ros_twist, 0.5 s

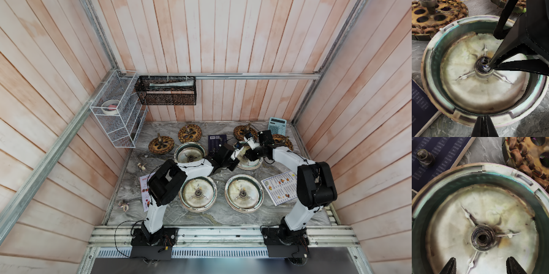R 413 -197 86, 48 28 -83, 50 -87 0, 45. L 369 -109 95, 52 -59 -61, -75 -66 0, 0. Camera -138 49 907, 64 1 -77, 0 -100 -2

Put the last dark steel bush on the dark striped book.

right_twist: {linear: {x: 0.018, y: 0.004, z: -0.056}, angular: {x: 0.00, y: 0.00, z: 0.00}}
right_gripper: {position: 0.046}
left_twist: {linear: {x: -0.006, y: -0.021, z: -0.043}, angular: {x: 0.01, y: 0.01, z: 0.00}}
left_gripper: {position: 0.000}
